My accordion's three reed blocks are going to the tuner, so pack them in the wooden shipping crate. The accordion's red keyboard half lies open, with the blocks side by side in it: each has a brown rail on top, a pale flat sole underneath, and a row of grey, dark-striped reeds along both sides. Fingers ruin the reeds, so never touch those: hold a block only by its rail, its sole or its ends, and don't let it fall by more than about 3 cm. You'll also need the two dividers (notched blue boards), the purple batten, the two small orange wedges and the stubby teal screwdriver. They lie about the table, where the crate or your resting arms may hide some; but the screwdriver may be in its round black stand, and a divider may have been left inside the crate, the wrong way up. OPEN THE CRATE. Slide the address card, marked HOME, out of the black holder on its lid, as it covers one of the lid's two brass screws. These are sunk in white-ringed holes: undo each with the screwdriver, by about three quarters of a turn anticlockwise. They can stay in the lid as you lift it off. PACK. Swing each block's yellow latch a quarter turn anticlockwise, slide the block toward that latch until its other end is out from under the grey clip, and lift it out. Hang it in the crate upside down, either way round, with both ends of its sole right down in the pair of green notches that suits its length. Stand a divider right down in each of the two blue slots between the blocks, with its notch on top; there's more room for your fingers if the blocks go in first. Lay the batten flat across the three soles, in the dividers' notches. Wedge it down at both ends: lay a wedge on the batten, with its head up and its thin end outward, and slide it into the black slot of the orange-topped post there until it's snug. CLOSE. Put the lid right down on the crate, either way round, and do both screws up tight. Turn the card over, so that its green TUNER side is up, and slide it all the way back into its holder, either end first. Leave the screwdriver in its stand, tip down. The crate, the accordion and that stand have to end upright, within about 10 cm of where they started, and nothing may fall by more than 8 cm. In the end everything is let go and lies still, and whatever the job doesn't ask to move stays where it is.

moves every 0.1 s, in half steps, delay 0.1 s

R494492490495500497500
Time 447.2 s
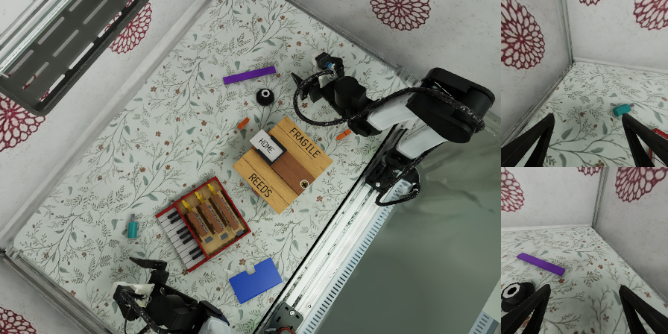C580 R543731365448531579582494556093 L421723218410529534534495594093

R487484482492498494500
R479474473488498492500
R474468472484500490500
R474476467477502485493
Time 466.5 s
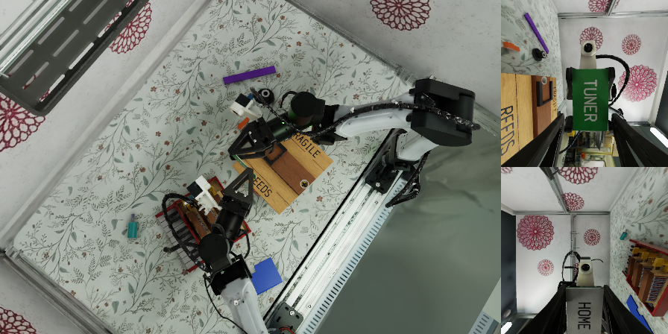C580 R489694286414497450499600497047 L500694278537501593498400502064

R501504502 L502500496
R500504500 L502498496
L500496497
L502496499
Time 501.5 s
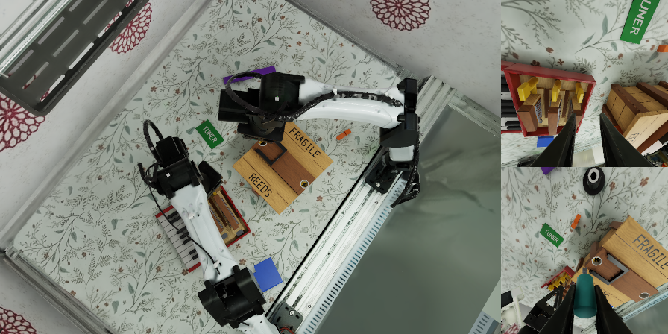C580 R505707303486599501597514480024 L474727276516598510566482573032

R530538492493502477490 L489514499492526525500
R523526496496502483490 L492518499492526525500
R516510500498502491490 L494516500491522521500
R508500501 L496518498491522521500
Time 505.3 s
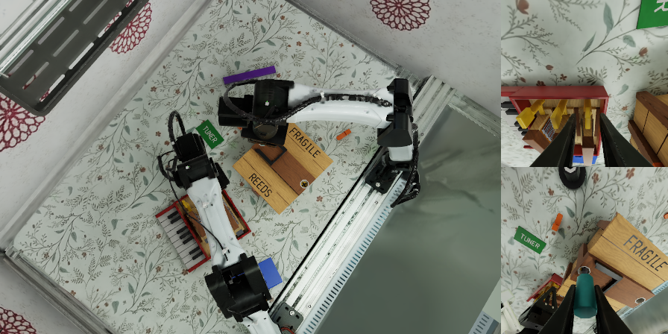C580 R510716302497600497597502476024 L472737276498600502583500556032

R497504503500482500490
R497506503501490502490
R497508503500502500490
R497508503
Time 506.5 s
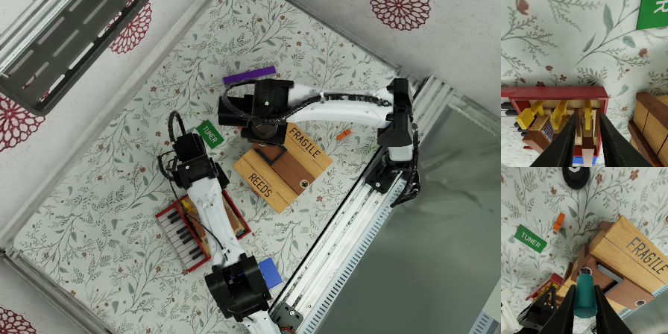C580 R510716302497600497598502478024 L472738276498600502583500556032

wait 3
R500504500
R500506500
R500506500500452500490
R500506500500406500490
R500504500502366499490
R500502500501346502490
R500502500501336502490
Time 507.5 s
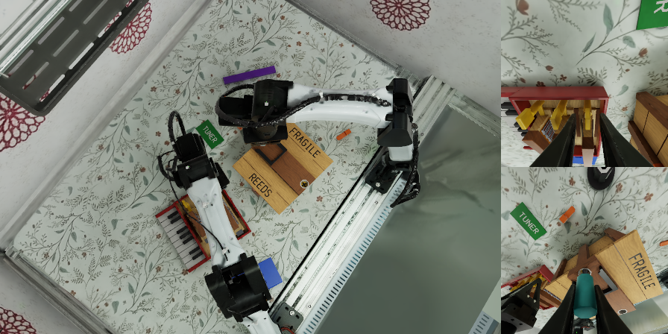C580 R511717303499600496598502518024 L472738276498600502583500556032

R500502500503330500490
R500500500503328500490
R500500500503326500490
R500502500503326500490
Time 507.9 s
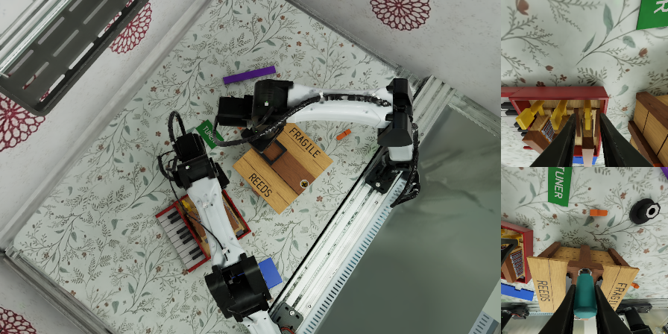C580 R512717305502600496557502582024 L472738276498600502583500556032

R500502500503324500490
R500502500503324500490
R500502500503324500490
R500502500503324500490
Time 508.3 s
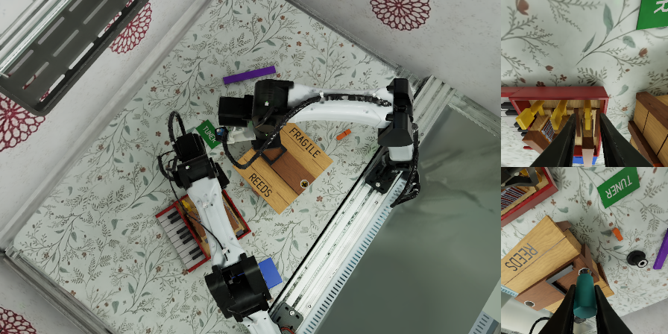C580 R511717307504600498480503598024 L472738276498600502583500556032

R501502502503324500490
R498502501503324500490
R500504500503324500490
R498504501503324500490
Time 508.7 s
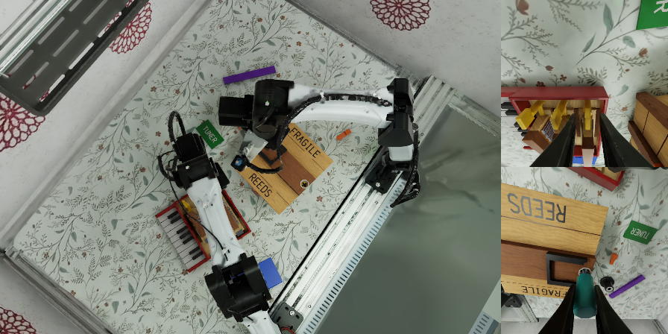C580 R509716308504600501415503552024 L472738276498600502583500556032

R500504503503324500490
R500504503503372500490
R500504503503418500490
R498498501503458500490
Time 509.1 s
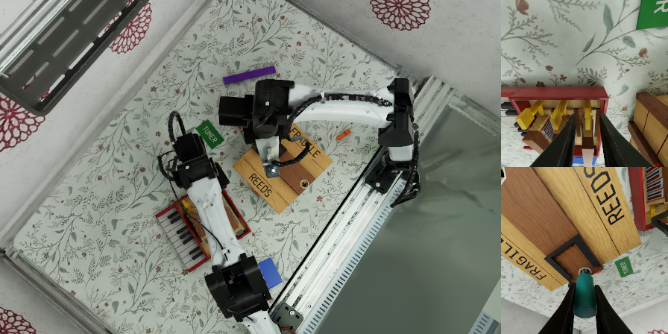C580 R507716307502600504401502483024 L472738276498600502583500556032

R498490501502480499490
R498484501502492499490
R499478498
R502474499502500499490
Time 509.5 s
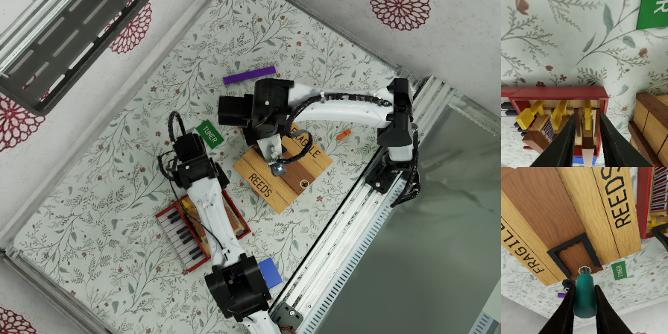C580 R506715307502600504404503473024 L472738276498600502583500556032

R502474499500502500490
R505482496499548498490
R507490496497594497490
R509496495496632495490
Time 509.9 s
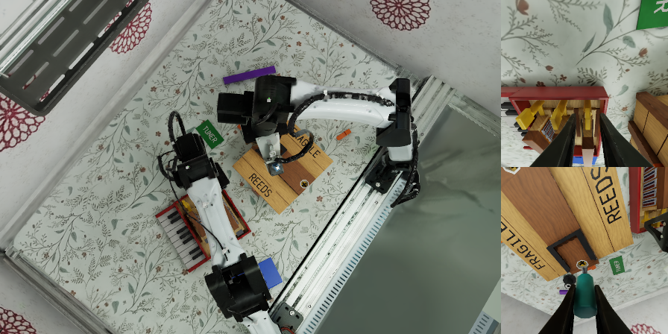C580 R505712308500600505402501483024 L472738276498600502583500556032

R507496496496650495490
R506496495497660497490
R505496496496664498490
R503496495496668498490
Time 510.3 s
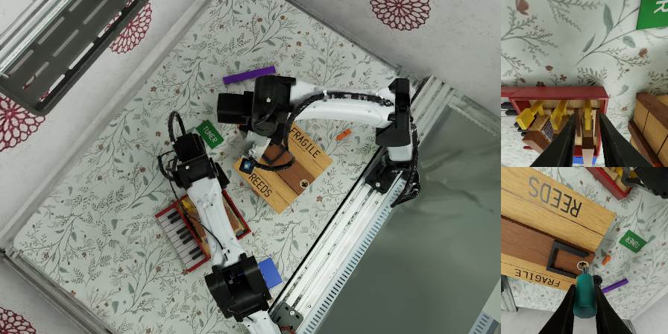C580 R508712309503600503413501550024 L472738276498600502583500556032

R503496495496668498490
R502498496496622498490
R499500496497576500490
R499500496497540500490
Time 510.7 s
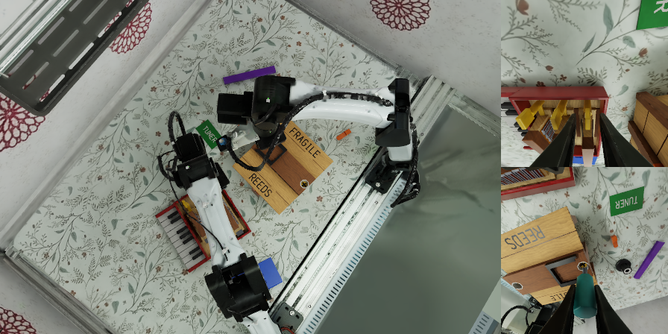C580 R510712308505600500466501594024 L472738276498600502583500556032

R499498496497520500490
R499498496498510501490
R499498496
R499498496
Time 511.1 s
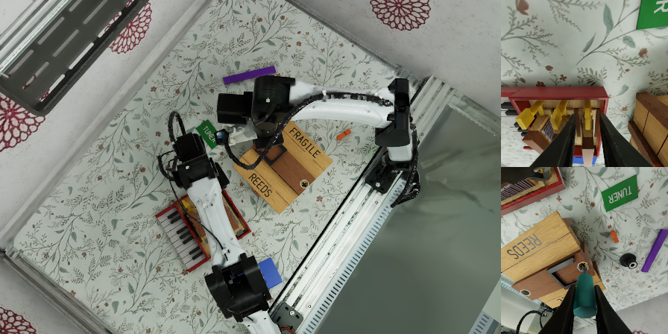C580 R511712308504600500478501597024 L472738276498600502583500556032

R499498496
R499498496
R499498496
R499498496
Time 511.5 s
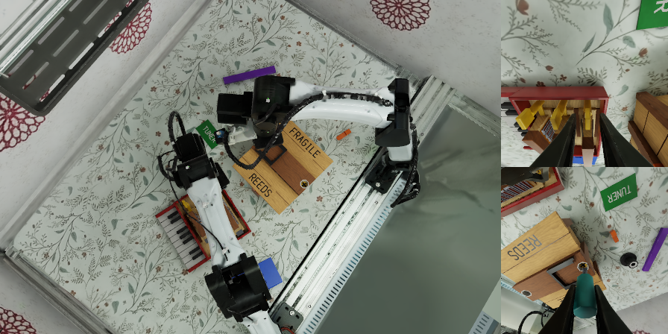C580 R511713308504600500479501598024 L472738276498600502583500556032

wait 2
R499502496497492500490
R498504494497486500490
R498506494497486500490
R499508496499488498490
R499510498500492500490
R499512498
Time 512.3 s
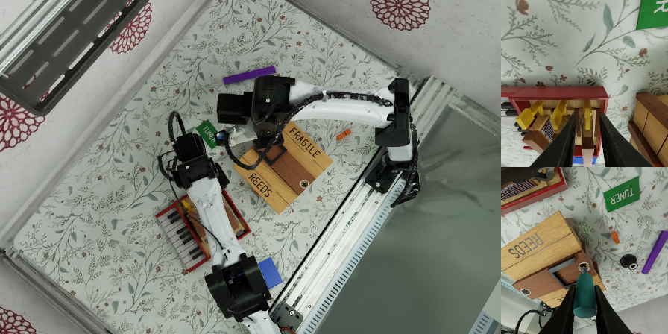C580 R511713308504600499476502597024 L472738276498600502583500556032

R499512498499498498490
R499510498
R499508498500500500490
R499510498500502500490
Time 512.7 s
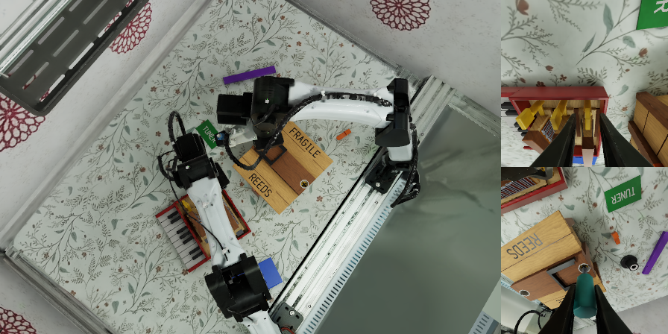C580 R511713308505600499475502597024 L472738276498600502583500556032

R499512498
R500510500500504500490
R499508498500498500490
R502508499500492500490
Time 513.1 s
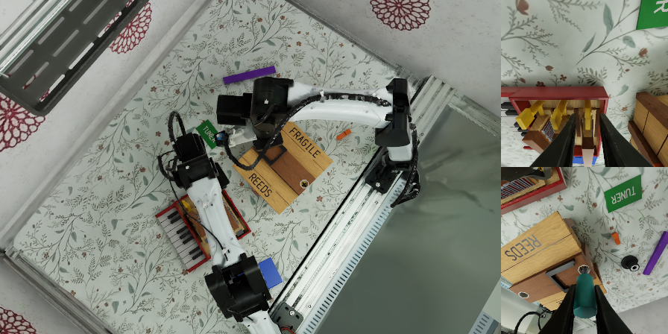C580 R510714308505600499476502597024 L472738276498600502583500556032

R502506499500486500490
R502508499500482500490
R499506498500490500490
R499506498500500500490
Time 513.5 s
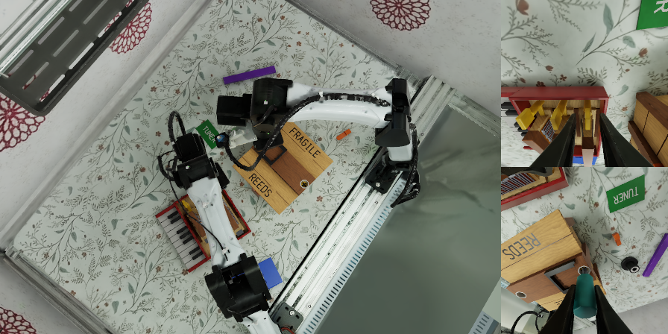C580 R510715308505600499473502596024 L472738276498600502583500556032

R499506498
R499506498
R499506498
R500506500
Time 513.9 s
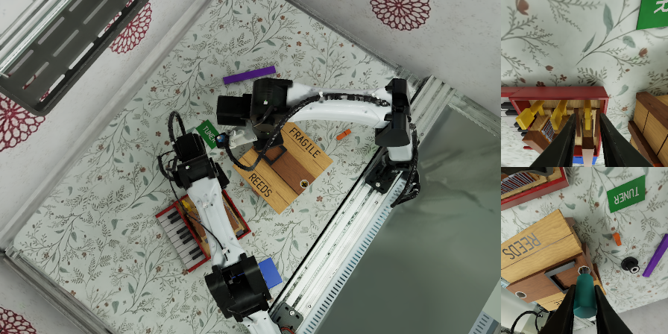C580 R510715308505600499473503596024 L472738276498600502583500556032

R499506498
R500504500
hold
hold
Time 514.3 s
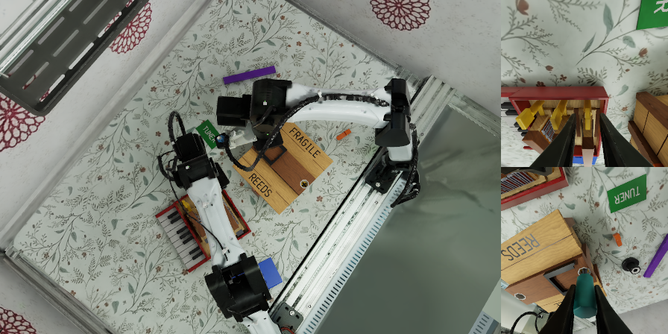C580 R510716307505600499473503596024 L472738276498600502583500556032

hold
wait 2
R500500500 L500500500500500500473
R500502500 L500500500500500500473
R500502500501460502490 L500500500500500500488
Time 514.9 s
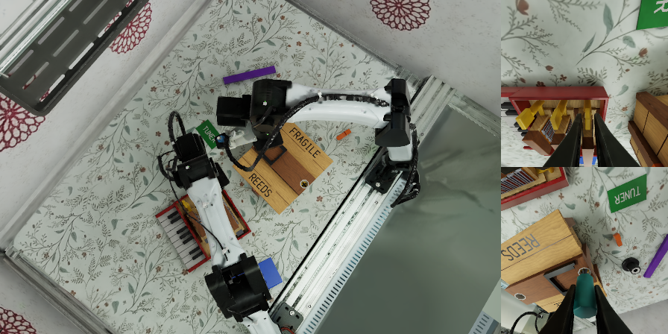C580 R510716307505600499473503596024 L472738276498600502583500556013

R500502500501418502490
R500502500501382502490
R498502501501364502490
R498502501501354502490 L500500500500454500500
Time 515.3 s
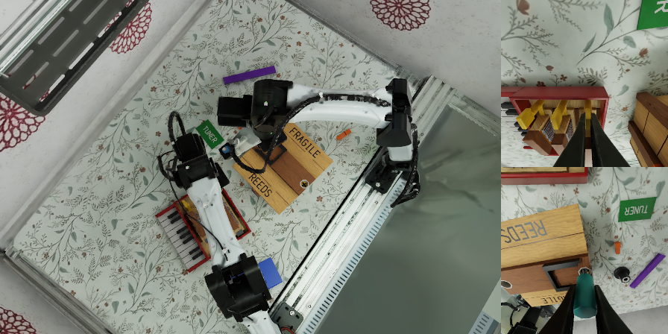C580 R510716308505600500443503582024 L472738276498600502583500556007

R498502501501350502490 L500500500499408498500
R498502501500388500490 L500500500500368497500
R498502501500428500490 L498500501500346497500
R498502501500462500490 L500500503500336497500
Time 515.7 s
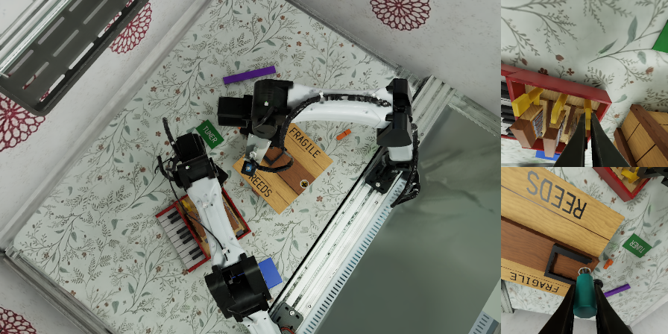C580 R508716308504600503406503535024 L472738276497600501556500583007

R498504501500478500490 L500500503500330497500
R498504501500488500490 L500500503500328497500
R498502501500492500490 L498500501500326497500
L498500501502372499500
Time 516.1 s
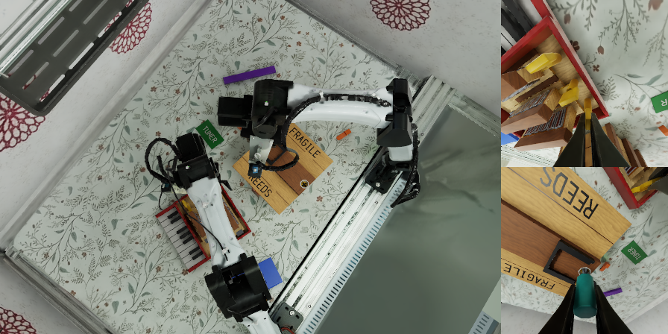C580 R507716308504600503403503524024 L473738276497600499481500598007

L498500501500418500500
L500500500500456500500
L498500501500476500500
L498500501500486500500
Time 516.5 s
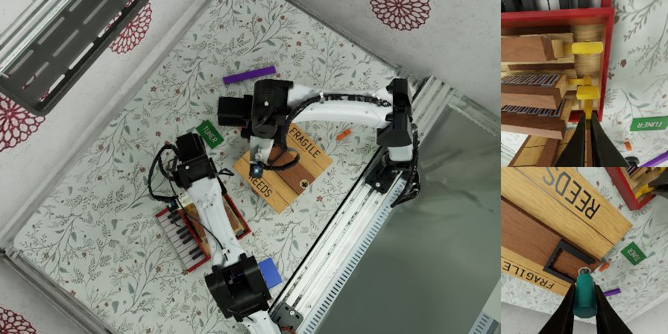C580 R507716308504600503402503521024 L473738276498600498444500583007

L500500500500490500500
hold
hold
hold
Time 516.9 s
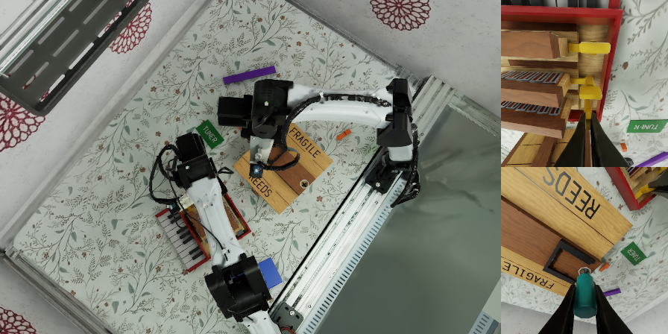C580 R507716308504600503402503521024 L473738276498600498440500580007

hold
R498496501500504500490 L500500500500502500521
R500490500500506500490 L498500501500502500521
R500484500500508500490 L500500500498502501514
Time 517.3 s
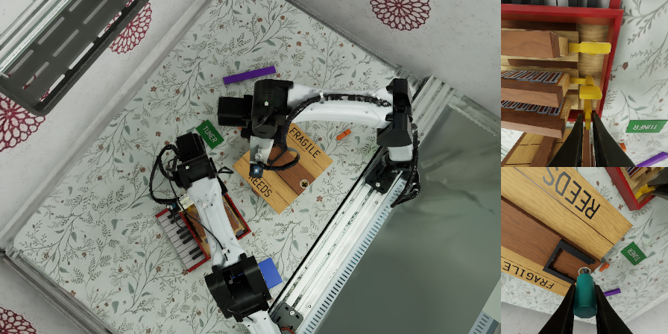C580 R507716308504600503402503522024 L473738277498600498439500579020

R499478498500510500490
R502466499501510502490
R502458499501508504490
R503454500501506504490 L499486498
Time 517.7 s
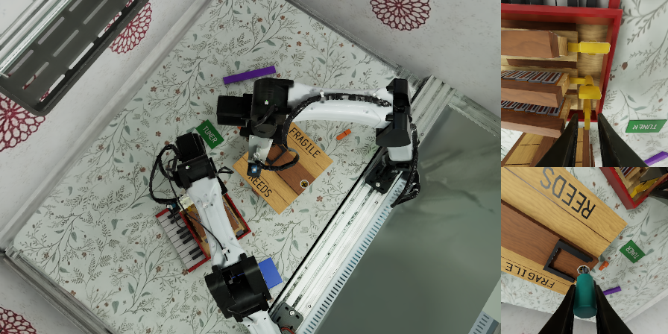C580 R507714308502600503403502525024 L473738277498600498439500579027

R510454499500504503490 L500472497
R514464498 L500462497
R517476498 L503462495
R522478492500510497490 L503474492496540498500
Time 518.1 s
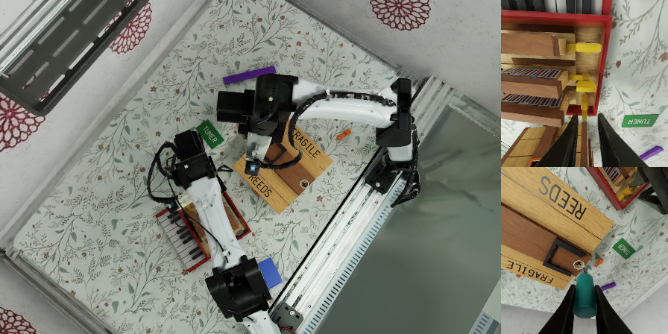C580 R505710308499600503403498526024 L472734277497600499439499579027

R526478488500520500490 L505486490494580500500
R534478479500534500490 L505496490496612501500
R543478471500544500490 L503500492496628501500
R542472466500554503490 L502500496496638501500
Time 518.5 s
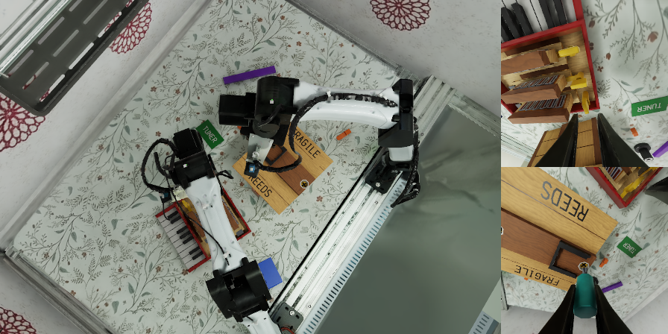C580 R508711306501600503406500535024 L472731277496600499469499595027

R542472466500558503490 L503500495497642503500
R541476468500562503490 L502498496498644501500
R539478469501564502490 L502500499498644501500
R539480469501564502490 L502500499498646501500
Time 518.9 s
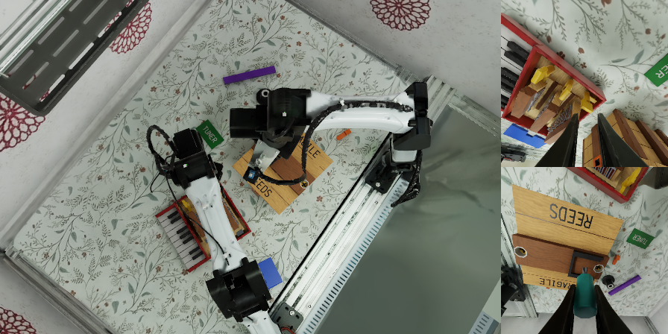C580 R514710300503600502418501557024 L472731276497600501534500594027

R539480469501564502490 L502500499498646501500
R542480472500564503490 L491500492498604501500
R542480472500564503490 L478500487500560500500
R539480472500564503490 L463502479500524500500
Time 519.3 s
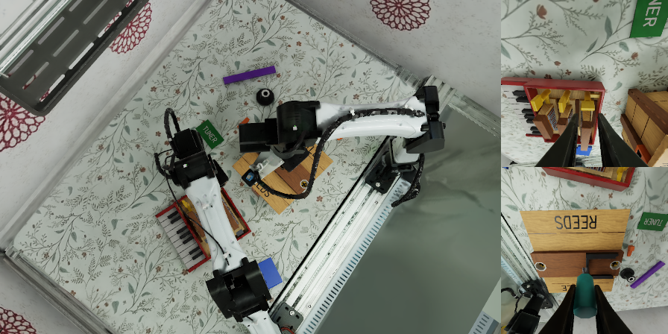C580 R520710295504600501437502578024 L472731276498600502581500559027

R538480470500564503490 L453502469500504500500
R539482469500566503490 L451502468
R539482469500566503490 L458500473503494500500
R539482469500566503490 L477494488
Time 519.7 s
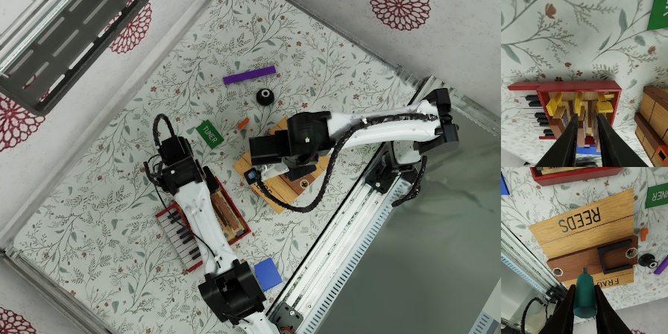C580 R526710289505600500462502592024 L466733272499600500583501556027

R538482470500566503490 L489490496507500502500
R538484470498566501490 L494486502507502502500
R538484470498564501490 L495484504507502502500
R528484481498548501490 L495484504507502502500
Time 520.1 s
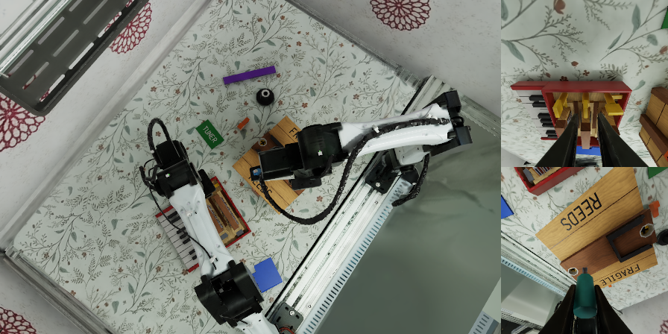C580 R532710283505600499490501600024 L464734271499600500582501557027

R527486482498542501490 L495484504507502502500
R525490484498540501490 L495486504507502502500
R527492482498536501490 L497490503
R522490486497528503490
